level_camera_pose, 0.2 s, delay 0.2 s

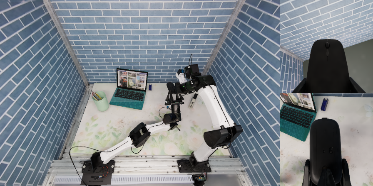R 236 584 530, -27 82 51, 96 19 20, 0. L 229 609 539, -6 -54 84, -95 -23 -21, 57. Camera 892, 0 75 66, 100 0 0
R559646382473582551596519520000 L557652385494446584405477479057

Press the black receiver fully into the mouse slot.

R558648381472584546596521521000 L557650384495445583404478480040
